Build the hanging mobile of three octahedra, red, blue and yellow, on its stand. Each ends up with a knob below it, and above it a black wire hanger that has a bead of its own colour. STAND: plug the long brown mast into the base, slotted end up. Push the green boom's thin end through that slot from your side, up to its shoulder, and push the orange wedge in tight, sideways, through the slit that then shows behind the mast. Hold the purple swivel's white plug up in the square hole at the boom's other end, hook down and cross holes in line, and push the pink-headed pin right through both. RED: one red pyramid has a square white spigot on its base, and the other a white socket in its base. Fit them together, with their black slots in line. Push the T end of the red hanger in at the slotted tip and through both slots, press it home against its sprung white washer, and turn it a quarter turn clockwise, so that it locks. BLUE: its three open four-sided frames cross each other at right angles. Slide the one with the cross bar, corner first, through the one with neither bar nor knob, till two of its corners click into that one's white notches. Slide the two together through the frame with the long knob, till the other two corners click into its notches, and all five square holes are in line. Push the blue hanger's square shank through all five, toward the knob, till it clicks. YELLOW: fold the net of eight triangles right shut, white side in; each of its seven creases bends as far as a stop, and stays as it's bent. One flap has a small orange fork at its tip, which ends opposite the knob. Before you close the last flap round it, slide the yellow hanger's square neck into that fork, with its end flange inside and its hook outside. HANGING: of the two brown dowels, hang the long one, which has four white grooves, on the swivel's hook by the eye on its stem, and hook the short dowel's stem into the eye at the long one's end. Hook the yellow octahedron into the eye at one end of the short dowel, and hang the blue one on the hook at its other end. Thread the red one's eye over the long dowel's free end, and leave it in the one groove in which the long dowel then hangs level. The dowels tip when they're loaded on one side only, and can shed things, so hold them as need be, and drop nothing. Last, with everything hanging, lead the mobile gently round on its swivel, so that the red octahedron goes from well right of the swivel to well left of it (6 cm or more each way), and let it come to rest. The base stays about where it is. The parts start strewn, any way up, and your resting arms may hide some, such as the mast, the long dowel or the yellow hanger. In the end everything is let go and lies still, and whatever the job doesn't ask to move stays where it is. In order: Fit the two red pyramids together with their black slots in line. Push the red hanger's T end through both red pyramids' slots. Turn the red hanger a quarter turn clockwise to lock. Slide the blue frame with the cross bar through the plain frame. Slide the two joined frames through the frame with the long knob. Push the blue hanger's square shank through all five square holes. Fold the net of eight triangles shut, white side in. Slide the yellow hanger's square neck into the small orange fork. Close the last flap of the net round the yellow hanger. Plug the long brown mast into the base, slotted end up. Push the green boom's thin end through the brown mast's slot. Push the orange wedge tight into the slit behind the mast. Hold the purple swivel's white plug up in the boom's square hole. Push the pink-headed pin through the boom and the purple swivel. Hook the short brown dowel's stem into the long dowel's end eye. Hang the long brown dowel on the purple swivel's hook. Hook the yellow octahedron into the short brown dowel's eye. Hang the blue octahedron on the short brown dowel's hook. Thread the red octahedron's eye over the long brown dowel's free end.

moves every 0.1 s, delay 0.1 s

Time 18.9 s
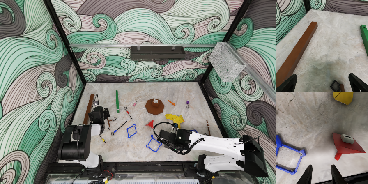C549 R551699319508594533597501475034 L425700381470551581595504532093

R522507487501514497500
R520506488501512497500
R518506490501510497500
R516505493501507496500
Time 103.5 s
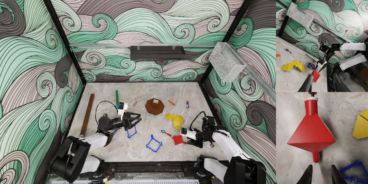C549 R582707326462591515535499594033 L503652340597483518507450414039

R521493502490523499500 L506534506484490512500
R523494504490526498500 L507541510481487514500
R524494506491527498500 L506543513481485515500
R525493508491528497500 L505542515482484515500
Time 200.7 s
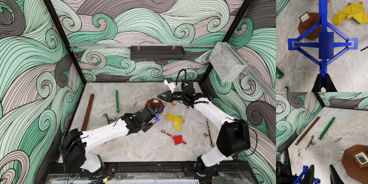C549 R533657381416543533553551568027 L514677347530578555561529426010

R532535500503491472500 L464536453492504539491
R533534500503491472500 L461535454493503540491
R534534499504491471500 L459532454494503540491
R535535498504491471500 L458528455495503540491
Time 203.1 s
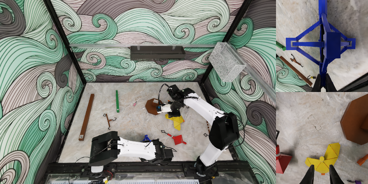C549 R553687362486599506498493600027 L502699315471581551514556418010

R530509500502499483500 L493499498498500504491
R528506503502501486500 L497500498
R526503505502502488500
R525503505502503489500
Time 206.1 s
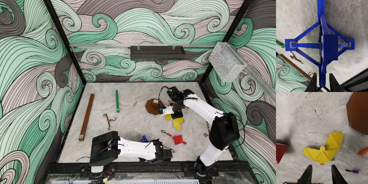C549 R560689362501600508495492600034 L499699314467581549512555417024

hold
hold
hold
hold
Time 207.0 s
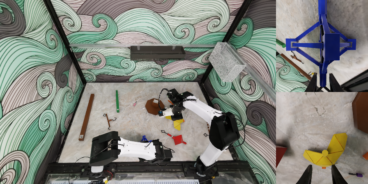C549 R561694361502600508495492600034 L499699314467580550511556418024

R501521508
R501520506
R501518505501501498500
R501515504
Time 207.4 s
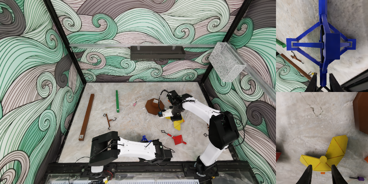C549 R561698362501600509496491599034 L499699314467580550512556418024

R501514504
R501514503
R501516502
R502515501
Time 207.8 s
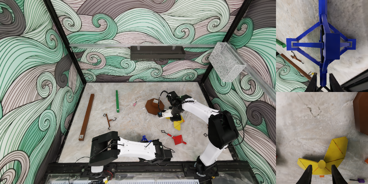C549 R561701363501599511496489599034 L499699314467580550511556418024

R501512502
R501509502
R501508501
R502507500
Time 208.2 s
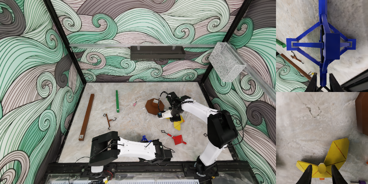C549 R561702363501599511496489599034 L499699314467580550511556418024

R502507500
R502506500
R501504499
R500502499
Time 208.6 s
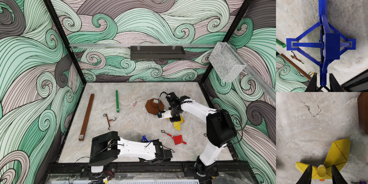C549 R561704364502599510497490599034 L499699314467580550511556418024

hold
hold
hold
R500500500500500501466
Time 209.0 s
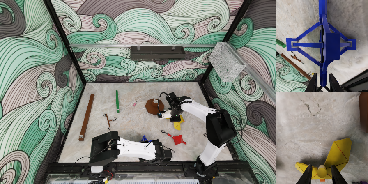C549 R562704363503599510497490599034 L499699314467580550511556418024

R500500500500500501466
R499500500500500501487
R499500500500500501489
R499500500500500501489
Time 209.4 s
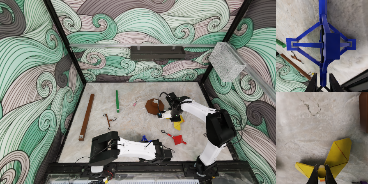C549 R562704364503599510497490599012 L499699314467580550511556418024

R499500500500500501489
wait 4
R500489499 L503490496
R500479499 L505480492
R496467498 L510468495502503499500
R491455497500500503490 L512462499504506498500
R478448495500501508490 L510459511509510498500
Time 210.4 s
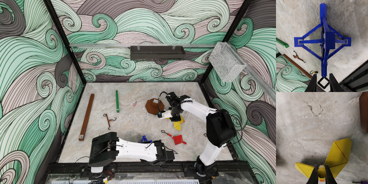C549 R561701363502600508497492600012 L502693313470580551510556418024

R468447488498502512490 L509457521512514498500
R458450482496502516490 L511457528515517498500
R453452478495503518490 L515456531516519498500
R451452478494504520490 L519455532517521497500
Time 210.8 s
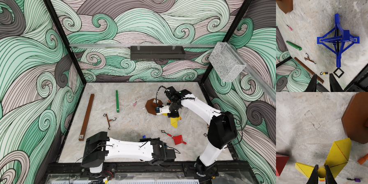C549 R551689362490599507499493600012 L504682317480576562502563423024

R450450478495504521490 L521455534518521496500
R449449479495504521490 L523454534518521495500
R448448479495504522490 L523455534519521495500
R447447480495505522490 L523457533519521496500
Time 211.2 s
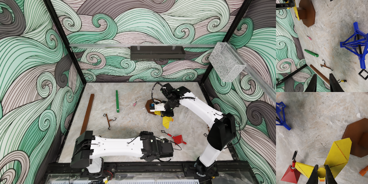C549 R536678357472596503503498600013 L508669325497567574490574433024

R447447480494505523490 L524458532519520496500
R454453483495504520490 L522467528516516496500
R463460486496503517490 L520477523512512496500
R471467489497503514490 L517485518509508496500
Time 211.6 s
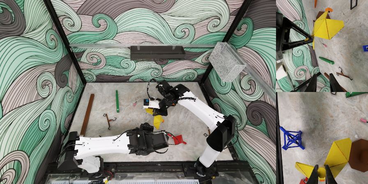C549 R522666352455589499507504600012 L511659332513556582480582447024

R476471493498503512490 L515489515507506496500
R478472495500502511490 L513489512505504494500
R482474498502501509490 L512490510504503494500
R483476499502500509490 L511492508503501493500
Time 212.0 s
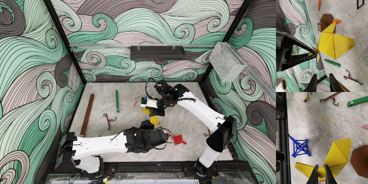C549 R517662350449586496510510599012 L512658336517552584475584453024

R484477499503500508490 L509495508502501493500
R484477499503500508490 L508496508501500493500
R483477499503500508490 L507496508501500493500
R484476500503500509490 L508496507501500493500
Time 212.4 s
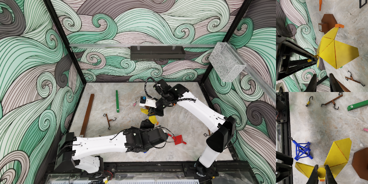C549 R514661349446584496510511599013 L512659337517551584474585454024

R485477500503500508490 L508497506501501493500
R487479501503499507490 L508496506501501493500
R489480501504499506490 L509494505500501493500
R490482501504499506490 L510493504500500492500
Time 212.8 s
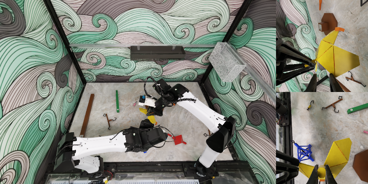C549 R513659348444583496511512599012 L512659338517550585474585455024

R490484501503499506490 L510495504500500493500
R491484501503499505490 L510495504500500493500
R491484501504499505490 L509495503500500493500
R492486501503499505490 L508496502500501495500
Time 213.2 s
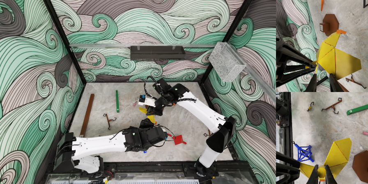C549 R512658349443582497511511599012 L512659338519549585477586455024

R494489500503499504490 L506498501499501497500
R497493501 L503499501
R500496500
R501497500
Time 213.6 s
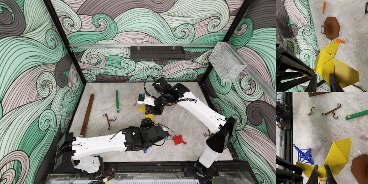C549 R510655349440580498509510599012 L514658339521550584480587454024

R501498500
R501499500
R501499500
R501499500
R502499499
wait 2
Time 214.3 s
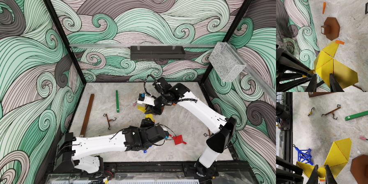C549 R510655349440580498509509599012 L514658339521549584480587454024

hold
R501503500
R501503500 L500501500500500501476
R501503500 L500501500500500501476
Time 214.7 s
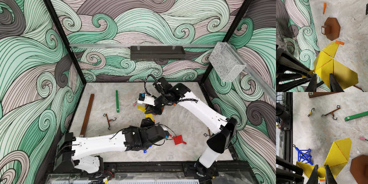C549 R510654349439579499509509599012 L514658339522549584480587454017

R501503500 L500501500500500501490
R501503500
R501502500
R501502500
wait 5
R500500500 L493506502501499500500
L487511505502499500500
L484519509
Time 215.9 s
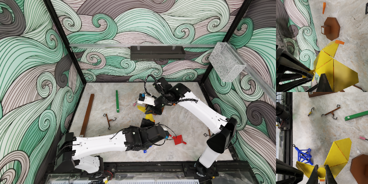C549 R510655349440580499509509599012 L514659339521550584479586454000

L484521512
L491520514
R499499498 L496520515
R499499498 L501515512
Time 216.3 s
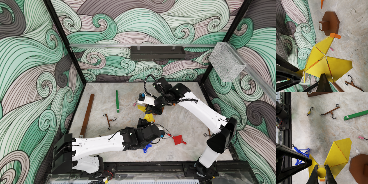C549 R510655350440580500510507599012 L510664343519548586479587456000

R498498496498499502490 L502513509
R497497493496498502490 L500508500
R496498492496498502490 L498503492499501499500
R499497491492500503490 L497497482499502499500
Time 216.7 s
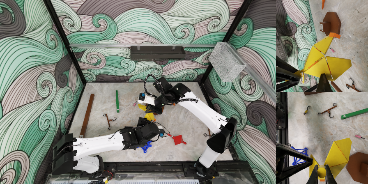C549 R511655351442581503512505599012 L510665345521547586480588457000

R501497492489502505490 L496491473499503498500
R505495494483506506490 L498490471499504496500
R509495500481509507490 L500491472499505493500
R513496504479512506490 L502492475500505492500
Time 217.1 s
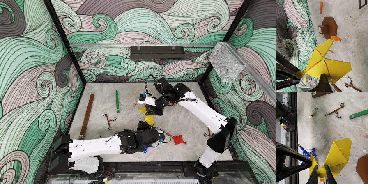C549 R511654346438578492511519598013 L511663337525548584478587457000

R514497506479513505490 L502493476500506491500
R515499505478513505490 L503497477500506492500
R515500504478513504490 L503500479499506492500
R513503505481511502490 L505505488499505493500
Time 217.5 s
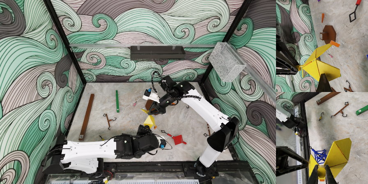C549 R514651345430569482519542589013 L513661330535546581480589458000

R512506504485509501490 L506510497500503493500
R508508504490506499490 L507516508500502494500
R505509503494504499490 L509520514499502496500
R504508504497503498490 L510516520499502497500
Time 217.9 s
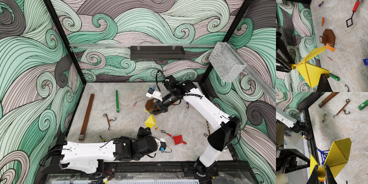C549 R516650345427564478523554581012 L514663329539544581483590459000

R504508504498503498490 L512511521499502497500
R505508503497502498490 L511506516500503497500
R503508497496501497490 L510503512500503496500
R501507493495500498490 L508501503501502496500
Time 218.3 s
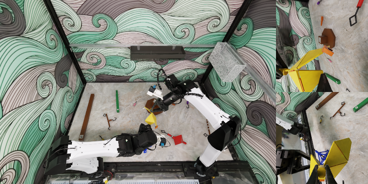C549 R518650349426565482526552581012 L516666335538546580482589458000

R500506492495500498490 L505500497501501495500
R500504492495500499490 L503498494501501494500
R499501493496499500490 L502496492501500494500
R498499495 L500495493501499493500
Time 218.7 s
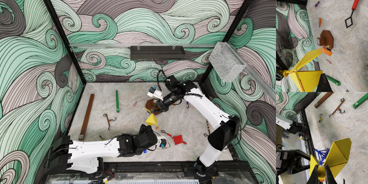C549 R518652348427566481528554579012 L517668334540547578479588458000

R498498497 L498494493501498493500
R497497500 L496494493502497494500
R498497502 L495495493502497494500
R498498503 L495496495501497494500
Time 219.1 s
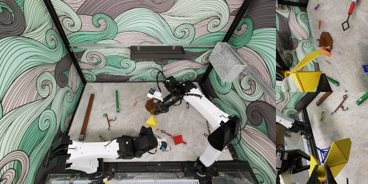C549 R518652346427565478527557578012 L517668331542547578479588458000

R499499505 L494497498501497495500
R500500507503501500490 L495498500501497496500
R501501507504501499490 L495499501501497496500
R501501507504501499490 L495499501501498497500
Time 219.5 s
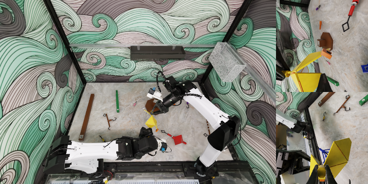C549 R518652345427564476526558577013 L517667330542546578481589458000

R501501507503501499490 L495499501501498497500
R501501506503501499490 L496499500501498497500
R502501506503501499490 L498498500501499497500
R502501506503501499490
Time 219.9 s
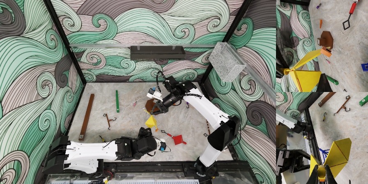C549 R517651345426563476525558577013 L516667330541545579483589458000

R502501506503501499490
R502502506503501498490
R502502505503501498490
R502502505502501498490
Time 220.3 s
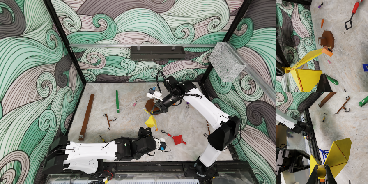C549 R517651345426563477525558578012 L516666330541543580485590459000

R502503504
R501502503
R500502501
hold
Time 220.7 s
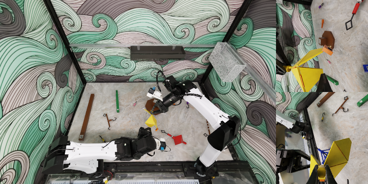C549 R518651346427565478527556578013 L516666330541543580485590459000

hold
hold
hold
R502499504500507502490 L499501495498499495500
R504497508500514503490 L498500491497498490500
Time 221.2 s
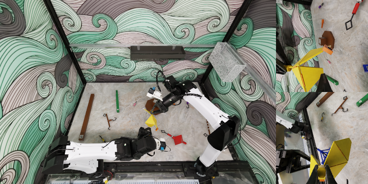C549 R517652347427565479527556578013 L516666330541543580486590459000

R507497510499520505490 L499499492495497484500
R509491513500524507490 L501496497494495481500
R508487517502527508490 L503495503494494479500
R506487520502528509490 L506495506494495478500
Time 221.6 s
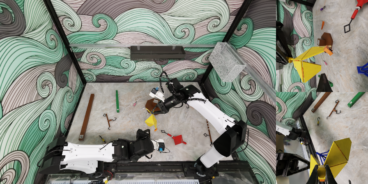C549 R519653348423563490539559571013 L515667328545541579497589455000

R505488521502528509490 L507496509493496478500
R505488522502528509490 L509495512493496477500
R506488523502529509490 L511493514493496476500
R506487523503530509490 L512492516493497476500
